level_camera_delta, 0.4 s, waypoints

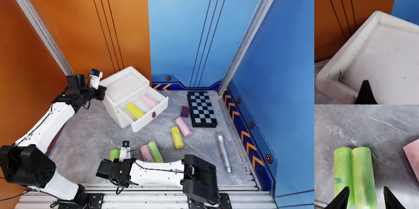R -168 704 218, -22 81 54, 98 20 10, 54. L -297 513 552, 28 48 83, 94 2 -33, 0. Camera 795, -1 76 65, 100 1 0

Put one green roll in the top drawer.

R473554511499485502501 L498517495492499501501
